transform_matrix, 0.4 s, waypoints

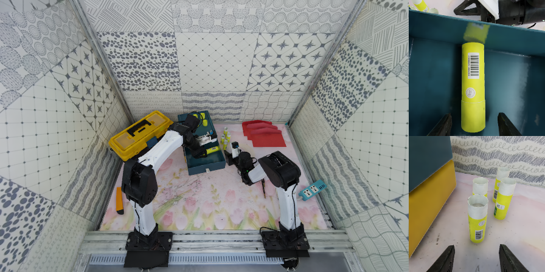R 470 -97 48, 89 36 -28, 38 -93 0, 46. L 372 63 182, 15 -46 -87, -94 -35 2, 47. Camera -110 63 901, 63 -1 -77, -1 -100 0
right matrix: 0.259 0.377 0.889 0.470 0.106 -0.926 0.361 -0.097 0.960 0.001 -0.280 0.048; gripper: 0.046
left matrix: 0.317 -0.936 0.152 0.372 -0.815 -0.351 -0.461 0.063 0.485 0.022 -0.874 0.182; gripper: 0.047

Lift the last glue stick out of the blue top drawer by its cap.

right matrix: 0.261 0.377 0.889 0.470 0.105 -0.926 0.362 -0.097 0.960 -0.001 -0.282 0.048
left matrix: 0.319 -0.934 0.163 0.375 -0.810 -0.358 -0.464 0.059 0.492 0.016 -0.871 0.169; gripper: 0.048
